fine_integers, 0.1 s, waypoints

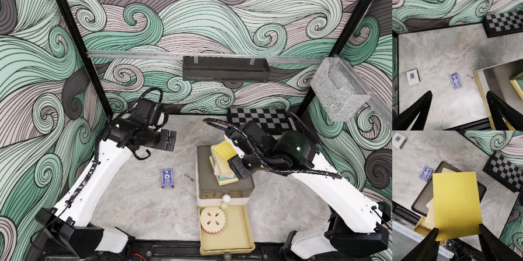R 214 -89 319, 49 17 -85, 56 -82 15, 60. L 311 181 305, 58 -16 -80, -20 -98 4, 92. Camera -144 60 877, 66 -1 -75, 2 -100 2
21429,-8869,31941,-28623,-9479,-8447,5979,31072,18113,30473,28720,-2734,9432,9155

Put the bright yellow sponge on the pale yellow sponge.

21631,-7814,32851,-27799,-9234,-8929,5358,31075,18123,30470,28692,-2722,9490,9240
